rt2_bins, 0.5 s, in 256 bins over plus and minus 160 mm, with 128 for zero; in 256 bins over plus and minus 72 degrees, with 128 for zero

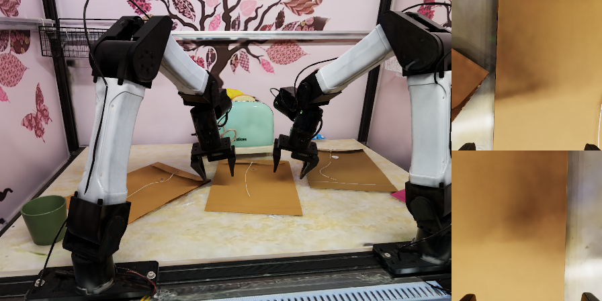R 329 -128 55, 22 16 -96, -23 -95 -21, 73. L 335 70 53, 13 -21 -97, -13 -97 20, 72. Camera -436 137 399, 93 -11 -34, -11 -99 0

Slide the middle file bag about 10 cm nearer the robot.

0 128 128 125 128 128 128 56 128 128 124 128 128 128 57
